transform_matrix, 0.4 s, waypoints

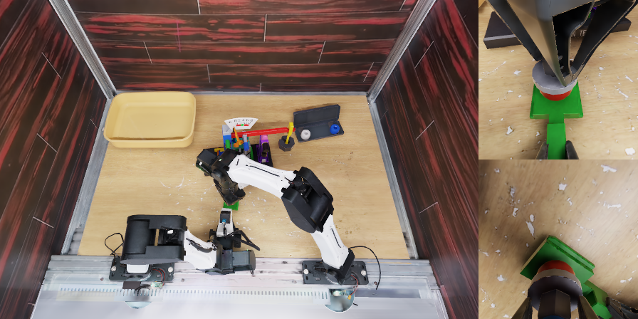R 235 31 56, 3 -1 -100, -85 -53 -2, 36. L 165 36 24, 92 -8 -39, -9 -100 0, 14. Camera -137 -15 981, 49 2 -87, 2 -100 -1
right matrix: 0.532 -0.846 0.028 0.235 -0.846 -0.533 -0.011 0.031 0.024 -0.018 -1.000 0.056; gripper: 0.036
left matrix: 0.388 -0.087 0.918 0.165 -0.030 -0.996 -0.082 0.036 0.921 0.004 -0.389 0.024; gripper: 0.014

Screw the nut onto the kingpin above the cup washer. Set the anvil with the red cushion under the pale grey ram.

right matrix: 0.947 -0.320 0.033 0.235 -0.319 -0.947 -0.017 0.030 0.037 0.006 -0.999 0.059
left matrix: 0.385 -0.073 0.920 0.166 -0.020 -0.997 -0.071 0.036 0.923 0.009 -0.385 0.024; gripper: 0.000
